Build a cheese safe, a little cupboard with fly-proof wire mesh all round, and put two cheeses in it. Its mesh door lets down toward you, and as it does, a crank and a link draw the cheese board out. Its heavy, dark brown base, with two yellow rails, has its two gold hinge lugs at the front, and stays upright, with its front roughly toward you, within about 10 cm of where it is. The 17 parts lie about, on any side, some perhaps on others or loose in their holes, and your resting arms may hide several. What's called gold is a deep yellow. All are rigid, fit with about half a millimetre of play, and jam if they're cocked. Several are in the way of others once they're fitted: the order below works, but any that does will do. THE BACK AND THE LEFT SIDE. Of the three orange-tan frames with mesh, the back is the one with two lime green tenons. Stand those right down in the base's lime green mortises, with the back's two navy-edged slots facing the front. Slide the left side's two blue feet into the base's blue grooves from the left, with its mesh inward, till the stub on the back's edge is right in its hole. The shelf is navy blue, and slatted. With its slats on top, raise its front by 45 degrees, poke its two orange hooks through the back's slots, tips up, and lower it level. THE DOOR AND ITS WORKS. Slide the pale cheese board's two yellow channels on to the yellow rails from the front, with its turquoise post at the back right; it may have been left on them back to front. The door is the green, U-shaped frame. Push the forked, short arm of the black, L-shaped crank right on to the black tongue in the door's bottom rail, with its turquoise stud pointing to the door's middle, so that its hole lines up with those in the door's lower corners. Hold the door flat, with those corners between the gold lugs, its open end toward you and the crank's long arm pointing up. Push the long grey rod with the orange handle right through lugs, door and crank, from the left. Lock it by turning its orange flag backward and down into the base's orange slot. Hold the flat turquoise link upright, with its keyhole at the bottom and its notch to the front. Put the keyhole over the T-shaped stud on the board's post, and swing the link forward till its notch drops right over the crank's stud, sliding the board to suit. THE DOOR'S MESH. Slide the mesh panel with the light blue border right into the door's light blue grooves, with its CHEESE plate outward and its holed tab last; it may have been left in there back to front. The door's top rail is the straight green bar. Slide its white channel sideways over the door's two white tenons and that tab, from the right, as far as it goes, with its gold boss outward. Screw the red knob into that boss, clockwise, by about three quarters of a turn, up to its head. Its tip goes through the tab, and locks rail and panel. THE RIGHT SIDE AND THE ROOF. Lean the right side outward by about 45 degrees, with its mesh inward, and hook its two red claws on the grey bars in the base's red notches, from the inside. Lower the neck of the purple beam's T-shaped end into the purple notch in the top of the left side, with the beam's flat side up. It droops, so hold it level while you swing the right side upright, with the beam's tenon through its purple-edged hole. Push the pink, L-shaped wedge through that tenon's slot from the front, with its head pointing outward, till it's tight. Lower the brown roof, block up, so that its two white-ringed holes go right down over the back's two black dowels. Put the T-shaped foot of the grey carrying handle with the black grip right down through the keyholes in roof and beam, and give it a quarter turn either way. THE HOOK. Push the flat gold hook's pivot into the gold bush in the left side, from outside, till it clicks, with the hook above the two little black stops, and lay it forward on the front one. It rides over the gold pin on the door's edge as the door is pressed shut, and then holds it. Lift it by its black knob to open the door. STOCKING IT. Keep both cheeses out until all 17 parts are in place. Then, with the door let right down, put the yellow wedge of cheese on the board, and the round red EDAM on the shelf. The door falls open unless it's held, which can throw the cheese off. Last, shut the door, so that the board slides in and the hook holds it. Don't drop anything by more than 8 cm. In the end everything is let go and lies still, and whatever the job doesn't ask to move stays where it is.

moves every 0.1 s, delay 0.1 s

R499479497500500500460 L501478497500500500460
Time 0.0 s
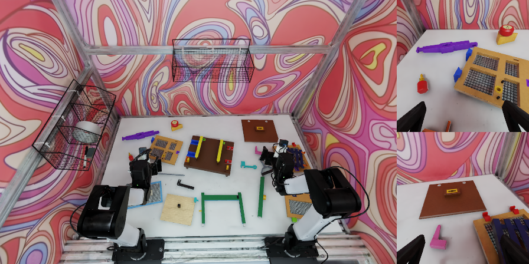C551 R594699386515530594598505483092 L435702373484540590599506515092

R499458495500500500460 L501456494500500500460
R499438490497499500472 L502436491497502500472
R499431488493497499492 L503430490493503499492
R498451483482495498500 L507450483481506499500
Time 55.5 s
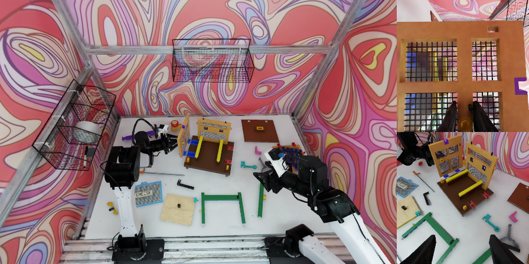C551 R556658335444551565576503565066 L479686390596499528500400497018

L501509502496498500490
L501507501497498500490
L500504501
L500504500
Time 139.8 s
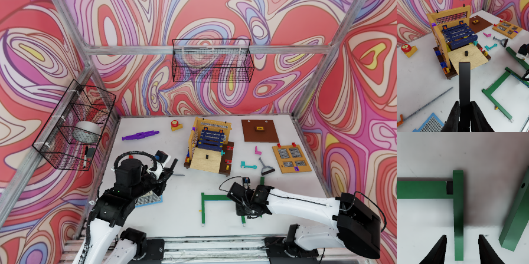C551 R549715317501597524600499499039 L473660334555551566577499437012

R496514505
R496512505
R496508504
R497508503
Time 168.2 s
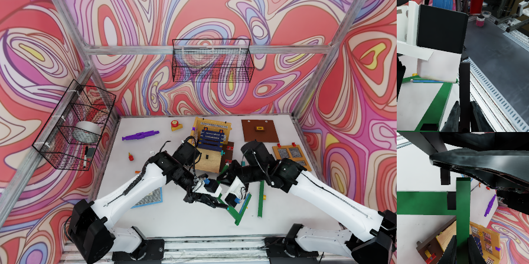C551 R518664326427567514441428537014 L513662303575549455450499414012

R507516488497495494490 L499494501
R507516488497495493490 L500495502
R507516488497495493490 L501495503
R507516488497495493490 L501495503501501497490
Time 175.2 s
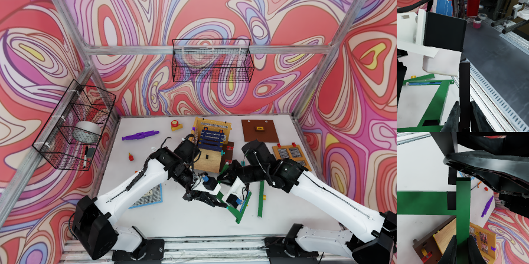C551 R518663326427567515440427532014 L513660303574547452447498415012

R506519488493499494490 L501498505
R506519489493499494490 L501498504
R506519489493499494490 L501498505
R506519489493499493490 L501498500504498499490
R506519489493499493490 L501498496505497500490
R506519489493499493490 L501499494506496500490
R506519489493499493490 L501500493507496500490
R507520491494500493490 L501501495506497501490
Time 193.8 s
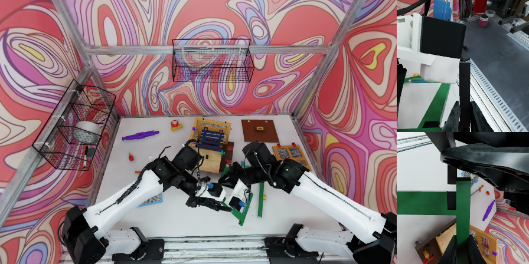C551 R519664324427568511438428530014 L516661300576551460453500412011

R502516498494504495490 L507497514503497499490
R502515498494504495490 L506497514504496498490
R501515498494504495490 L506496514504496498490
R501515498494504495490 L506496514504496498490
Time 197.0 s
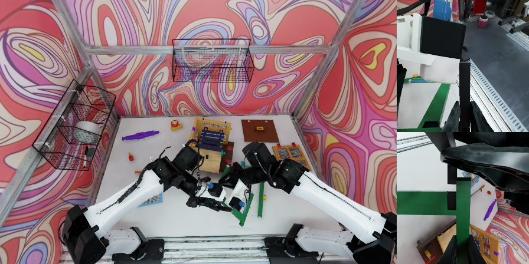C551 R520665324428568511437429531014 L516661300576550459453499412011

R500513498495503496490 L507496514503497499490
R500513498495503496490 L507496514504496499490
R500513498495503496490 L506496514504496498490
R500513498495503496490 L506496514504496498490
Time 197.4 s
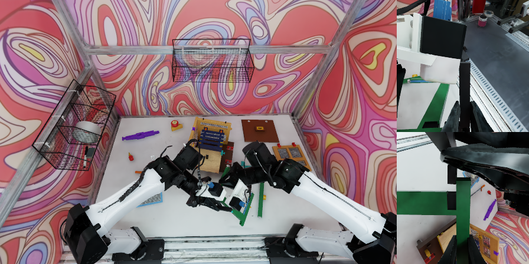C551 R520665324428568511437429531014 L516661300576550458452499412011

R500513498495503496490 L506496514504496498490
R500513498495503496490 L506496514504496498490
R500513498495503496490 L506496514504496498490
R500513498495503496490 L506497511503497498490
R500513498495503496490 L505497508503498498490
R500513498495503496490 L504497506502498499490
R500513498495503496490 L503498505502499499490
R500513498495503496490 L503499503501500499490
R500513498495503496490 L502499501
R500513498495503496490 L500499498502499499490
R500513498495503496490 L498499495503497499490
R500513498495503496490 L497498494504496498490
R500514498495503496490 L497499494504497498490
R501514498495504495490 L498500495502498499490
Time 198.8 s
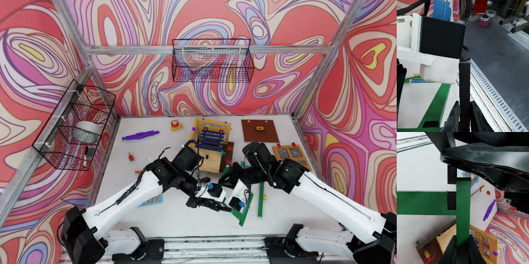C551 R519664324427568510437428530014 L516661299577551461454501411012

R503515499495504495490 L500501498
R503516499495504494490 L501501501
R503516499495504494490 L501501502
R503516499495504494490 L502501503
R503516499495504494490 L503501505
R503516499495504494490 L503501505
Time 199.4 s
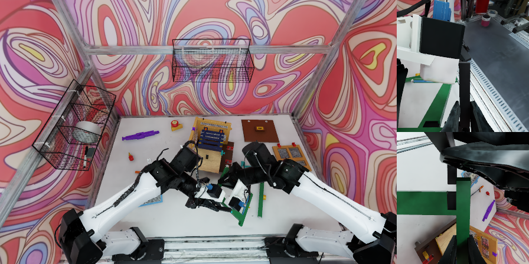C551 R519664323427568510438428530014 L516661299577551462455501411012

R503515499495504495490 L503500506
R502514499495503495490 L503499506
R502514499495503495490 L503499506
R502514500495503496490 L503499506502498499490
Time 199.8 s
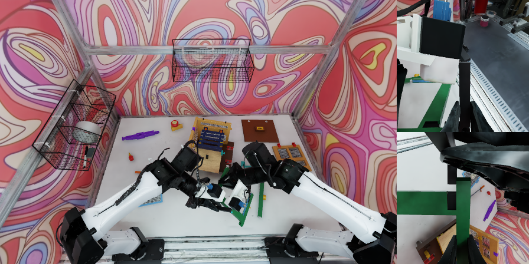C551 R519665323428568510437429531014 L516661299577550460454501411011

R502514499495503496490 L503499506502498499490
R501514499495503496490 L503499506502498499490
R502514499495503496490 L503499506502498499490
R502514499495503496490 L503499506502498499490
R502514499495503496490 L503499506502498499490
R502514499495503496490 L494500493503498500490
R502514499495503496490 L485501481503499501490
R502514499495503495490 L481502476
R505519499491508493490 L469506480501500504490
R511526501487514490490 L458513487499500508490
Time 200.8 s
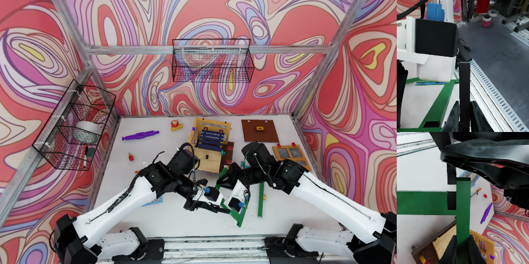C551 R517663322424565508439426530014 L514659298579550464456507411012

R516530503485517488490 L455517491497500511490
R520535501482519486490 L449519487495501511490
R523538499480520485490 L445519482494503512490
R509515508487520494490 L452520475491506511490
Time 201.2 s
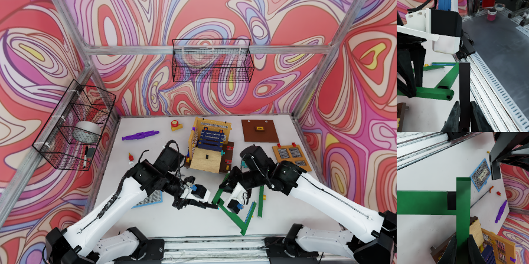C551 R522671319433574505435438544014 L503660302580553472462509408012

R501503514491522499490 L453519466487507508490
R499502516491524501490 L451515459484508504490
R497501516492523502490 L457512457483507502490
R498502517491525502490 L469512448483504497490
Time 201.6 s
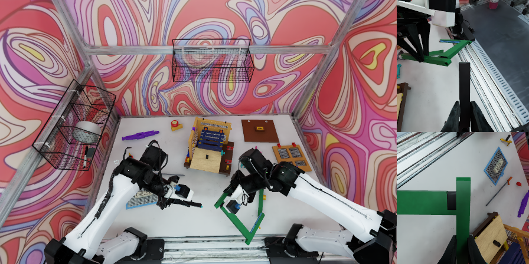C551 R525675318440580504437450560014 L489663304578557476465509407012

R496498517494521503490 L484508450484505496490
R494495517497517504490 L492504455484505497490
R492493517500513504490 L497501466484504499490
R491492517502511505490 L498503471482504500490
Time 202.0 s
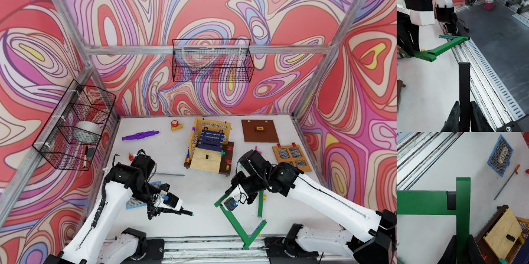C551 R527677318443582505443457570014 L484664298580555475464511407012

R491491516502509505490 L497504472482503501490
R490491517503509505490 L497504472482503501490
R490491516503507506490 L497503475484503501490
R490491514503506506490 L497500480487502502490
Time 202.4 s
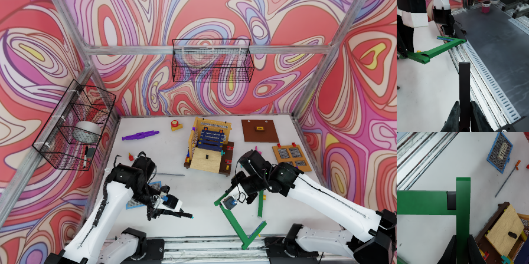C551 R527677319444582506447458573014 L484665295580553472463507407012

R492492511503504505490 L498499484490502502490
R494494508502502503490 L497498487492501502490
R496496505 L497499489492500502490
R498497502 L496499490493500502490
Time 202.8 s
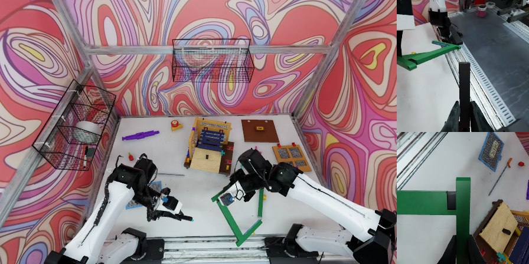C551 R525676321441580510451455575014 L485666294580551469461504408012

R499496501 L496499490493500503490
R499495501 L497498490493500503490
R499496500 L497498490493500503490
R500497500 L496498490493500503490
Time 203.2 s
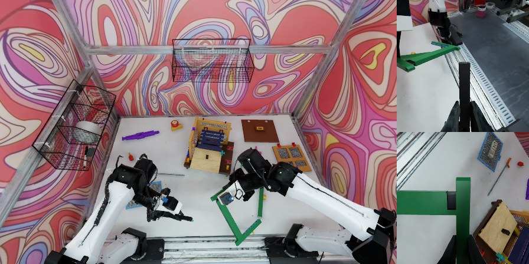C551 R524676322441580511452454575014 L484666293580551468461503408012

L496498490493500503490
L496498490493500503490
L496498490493500503490
L497498490493500502490
L497498490493500502490
L497498490493500502490
L497498490493500502490
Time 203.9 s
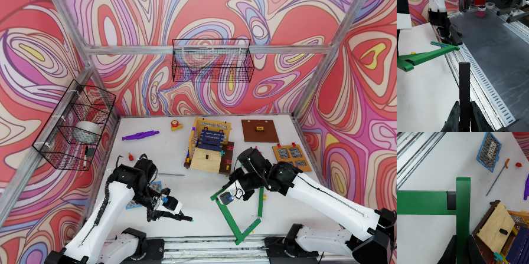C551 R524675322441580511451454574014 L484666293580551468461503408012

L497498490493500502490
L497498490493500502490
L497498490493500502490
L496498490493500502490
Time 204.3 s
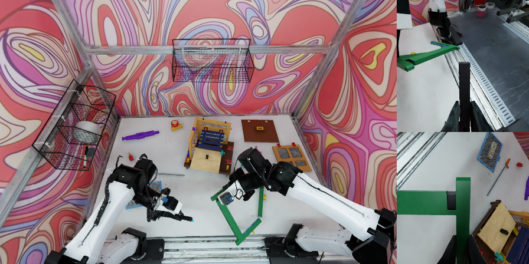C551 R524675322441580510451454574014 L484666293580551468461503408012

R502504499496507500490 L497498490493500502490
R505508499492513499490 L497498490493500502490
R508512499488519498490 L497498490493500502490
R511516499486523496490 L497498490493500502490
R513520498485525495490 L497498490493500502490
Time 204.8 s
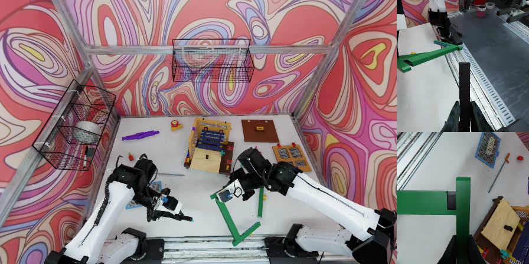C551 R525676322442581511459459581014 L484666293580551468461503408012

R514522497484526494490 L497498490493500502490
R515522497485527494490 L496498490493500502490
R514522497485527495490 L497498490493500502490
R514523497486527495490 L497498490493500502490
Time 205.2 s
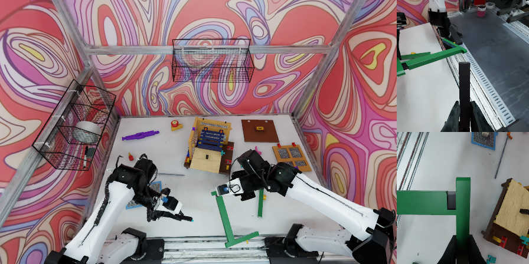C551 R528680323448585513481473594014 L484666293580551468461503408012

R514522496486527495490 L497498490493500502490
R514521496487527495490 L497498490493500502490
R514521497487528495490 L497498490493500502490
R514522497488528495490 L497498490493500502490
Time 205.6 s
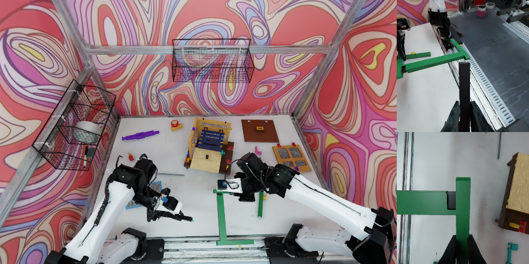C551 R531684322455588515504486599014 L484666293580551468461503408012

R514522497488528495490 L497498490493500502490
R514522496489528494490 L497498490493500502490
R515523497489528494490 L497498490493500502490
R515524497490529494490 L497498490493500502490
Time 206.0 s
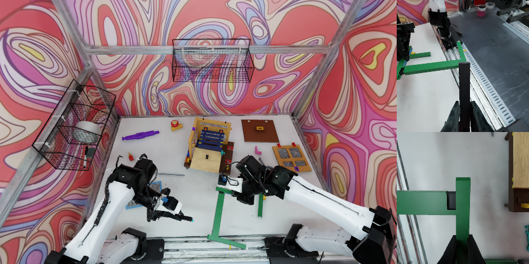C551 R534687322460590516525494597014 L484666293580551468461503408012

R516525497490529494490 L497498490493500502490
R515524497491529494490 L497498490493500502490
R515523497492529495490 L497498490493500502490
R515523497493529495490 L497498490493500502490
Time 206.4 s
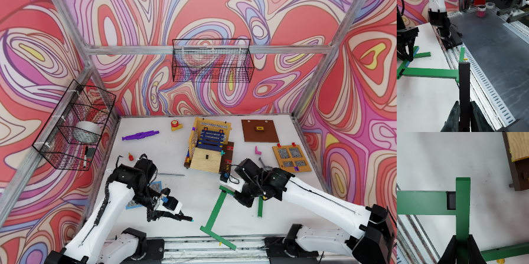C551 R537692322469593517552502585014 L484666293580551468461503408012

R515523498493530495490 L497498490493500502490
R515522499494530495490 L497498490493500502490
R515522499495530495490 L497498490493500502490
R516522498496530495490 L497498490493500502490
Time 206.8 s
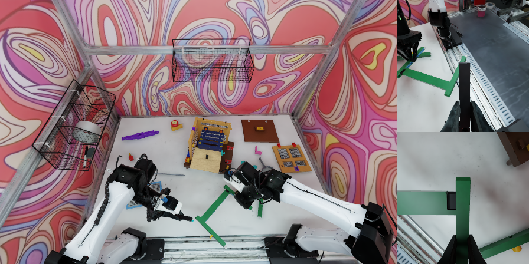C551 R540696321475595517571506570014 L484666293580551468461503408012

R515522498497530495490 L497498490493500502490
R515521500498530495490 L497498490493500502490
R515521500498530495490 L497498490493500502490
R515521501500530496490 L497498490493500502490
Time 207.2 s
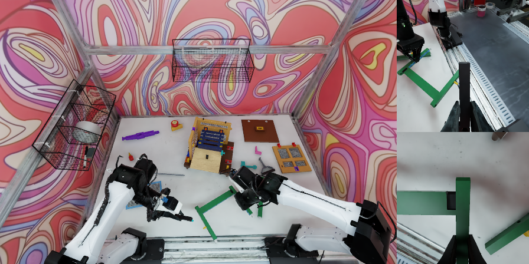C551 R543701320483597518587506549014 L484666293580551468461503408012

R515520501501530496490 L497498490493500502490
R515521501502530496490 L497498490493500503490
R515521503502530496490 L497498490493500502490
R513524503503524497490 L497498490493500502490
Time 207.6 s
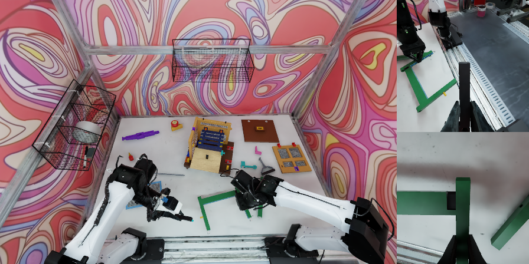C551 R546706320491598519597505523014 L484666293580551468461503408012

R511525503504517497490 L497498490494500502490
R508524503504512497490 L497498490494501502490
R506520504504508497490 L497498490493500502490
R504517505504506498490 L497498491493500502490
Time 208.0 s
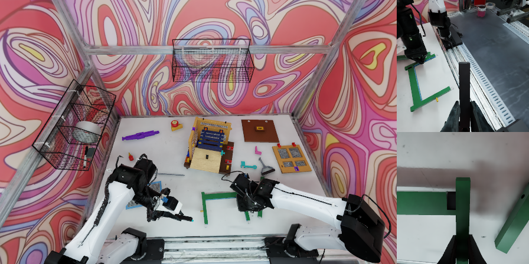C551 R549712319495598519600503507014 L484666293580551468461503408012

R505515504504505498490 L497498490493500502490
R506515503504504497490 L497498490493500502490
R507515503504504497490 L497498490493500502490
R507515503504504496490 L497498490493500502490
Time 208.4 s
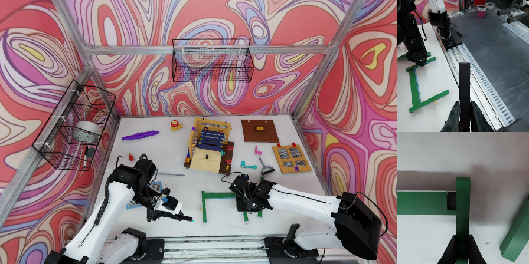C551 R548715320495598520600504503014 L484666293580551468461503408012

R507513502504503496490 L497498490493500502490
R506510502504502496490 L497498490493500502490
R507507502504501497490 L497498490493500502490
R507506502503501496490 L497498490493501502490
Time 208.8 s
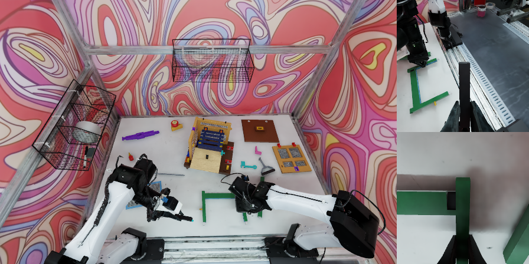C551 R548717320496598520600504502014 L484666293580551468461503408012

R508506502503501496490 L497498490493501502490
R508506501503501496490 L497498490493500502490
R507505501503501496490 L497498491493500502490
R505503501502501498490 L497498490493500502490
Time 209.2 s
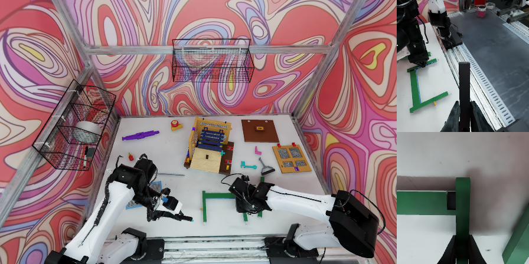C551 R549718320497598522600502502014 L484666293580551468461503408012

R502501501 L497498490493500502490
L497498490493500502490
L497498490493500502490
L497498490493500502490
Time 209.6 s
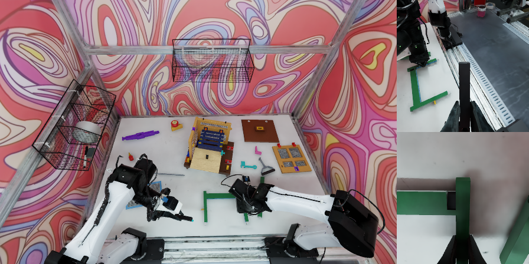C551 R550719320499597523600501501014 L485666293580551468461503408012

L497498490493500502490
L497498490493500502490
L497498490493500502490
L497498490493500502490
L497498490493500502490
L497498490493500502490
L497498490493500502490
L497498490493500502490
L497498490493500502490
L497498490493500502490
L497498490493501502490
L497498490493501502490
L497498490493500502490
L496498490494500502490
L496498490494500502490
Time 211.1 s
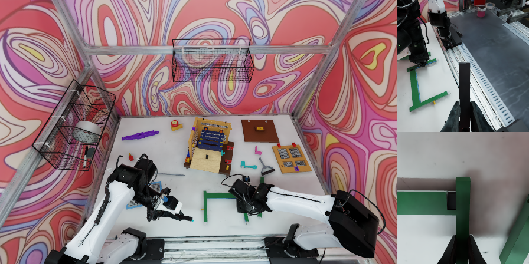C551 R550719320499597523600501501014 L485666294580551468461503408012

R500503500 L497498489494500502490
R500506500 L497498489493500502490
R499507500 L497498489493500503490
R498509501500500500490 L497498490493500503490
R498510502 L497498490493500503490
R498510502500501499490 L496498491493500503490
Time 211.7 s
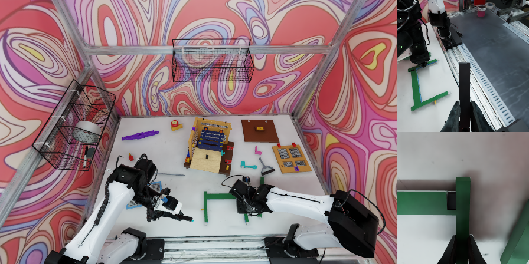C551 R550720320499597524600501501014 L484666293580551468461503408012

R499508501 L497498491493500502490
R498505501 L497498491493500502490
R499504501 L497498490493500502490
R500504501 L497498490493500502490
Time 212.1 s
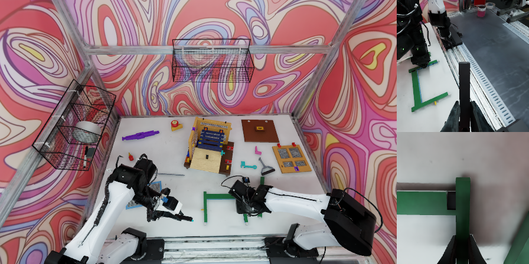C551 R550721320498597524600502500014 L484666293580551468461503408012

R500504501 L497498490493500502490
R500503500 L497498491493500502490
L497498490493500502490
L497498490493500502490
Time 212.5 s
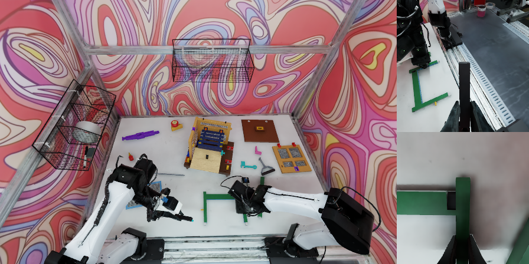C551 R550722320499597524600501500014 L484666293580551468461503408012

L497498490493500502490
L497498490493500502490
L497498490493500502490
L497498490493500502490
L497498490493500502490
L497498490493500502490
L497498490493500502490
L497498490493500502490
L497498490493500502490
L497498490493500502490
L497498490493500502490
L497498490493500502490
L497498490493500502490
L497498490493500502490
L497498490493500502490
L497498490493500502490
L497498490493500502490
R501500500500500500524 L497498490493501502490
R501500500500500500524 L497498490493501502490
R500497496506500500519 L497498490493500502490
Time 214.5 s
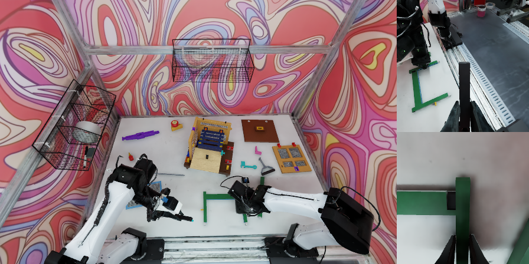C551 R550722320499597524600501500027 L484666293580551468461503408012

R500495492511500500500 L497498490493500502490
R500493489513501500500 L497498490493500502490
R502493495510503501500 L497498490493500502490
R503493499510504501500 L497498490493500502490
